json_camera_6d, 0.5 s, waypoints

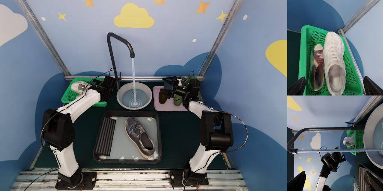R 124 -68 750, -89 -36 28, -2 65 76, 96. L -347 -39 772, -78 -18 60, 27 -96 5, 93. Camera 794, 2 -64 -77
{"right": {"position": [0.124, -0.068, 0.750], "rotation": [0.451, -0.670, 0.590, -0.025, 0.651, 0.758], "gripper": 0.096}, "left": {"position": [-0.347, -0.039, 0.772], "rotation": [-0.566, -0.202, -0.799, 0.267, -0.962, 0.055], "gripper": 0.093}}

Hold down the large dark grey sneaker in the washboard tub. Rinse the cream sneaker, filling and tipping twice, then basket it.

{"right": {"position": [0.124, -0.068, 0.750], "rotation": [0.451, -0.669, 0.591, -0.025, 0.652, 0.758], "gripper": 0.096}, "left": {"position": [-0.342, -0.040, 0.775], "rotation": [-0.586, -0.201, -0.785, 0.269, -0.962, 0.046], "gripper": 0.095}}
